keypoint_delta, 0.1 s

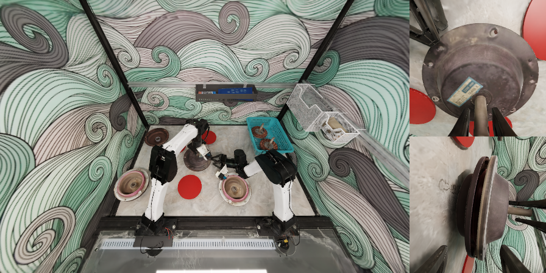R 61 742 412, -93 26 28, -25 -97 7, 58. L -45 674 438, 0 100 0, -74 0 -68, 28. Camera 795, 0 76 65, 100 0 0

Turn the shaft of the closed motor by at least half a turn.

R491502502500495501502503501 L500500500
